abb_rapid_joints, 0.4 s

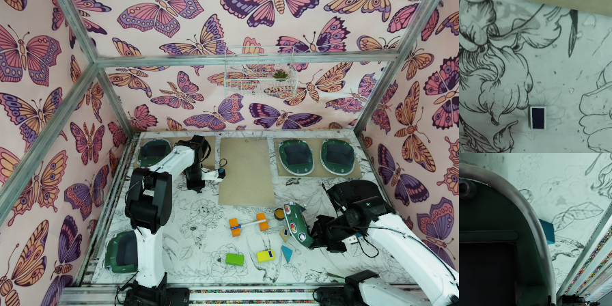R joints 16 60 45 -69 -26 104, 138 -186 123, -3 45 -89, -100 -6 0, 19. L joints -15 120 93 -61 -1 66, 392 204 51, 4 1 -100, -99 -16 -4, 24. Camera -116 61 883, 63 1 -77, -1 -100 -2
T_ROB_R: MoveAbsJ [16.3,60.4,45.3,-68.6,-26.0,103.8], vmax, fine, tool0;
T_ROB_R: g_MoveTo 19.4;
T_ROB_L: MoveAbsJ [-15.2,120.5,92.8,-60.9,-1.3,65.9], vmax, fine, tool0;
T_ROB_L: g_MoveTo 24.1;

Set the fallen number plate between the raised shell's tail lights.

T_ROB_R: g_MoveTo 0.0;
T_ROB_L: MoveAbsJ [-15.8,121.5,90.4,-56.9,-1.6,64.9], vmax, fine, tool0;
